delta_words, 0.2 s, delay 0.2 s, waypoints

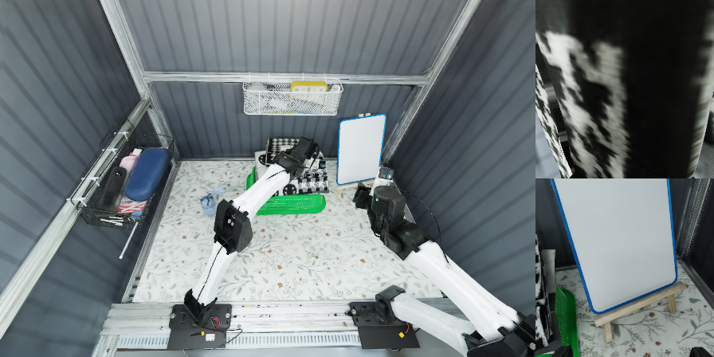R 353 574 460, 23 28 93, 97 -1 -23, 65. L 106 625 639, 3 59 81, -5 81 -59, 45. Camera 864, 1 76 65, 100 -1 0

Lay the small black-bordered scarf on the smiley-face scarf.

R away 1 tipaway 0 close 1 L right 2 down 7 near 22 tipnear 6 cw 1 close 6
